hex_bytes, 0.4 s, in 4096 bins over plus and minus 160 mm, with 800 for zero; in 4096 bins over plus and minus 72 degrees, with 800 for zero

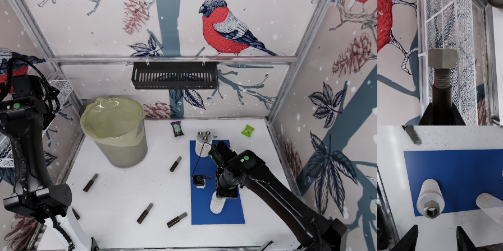R 125 699 305, -10 98 14, 5 -14 99, 49. L -561 501 483, -66 62 42, 66 75 -5, 21. Camera 894, 0 75 67, 100 0 0

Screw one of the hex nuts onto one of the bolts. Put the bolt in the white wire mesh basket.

7F67F78008047FA7FC7757E47C59728007E5839FFF
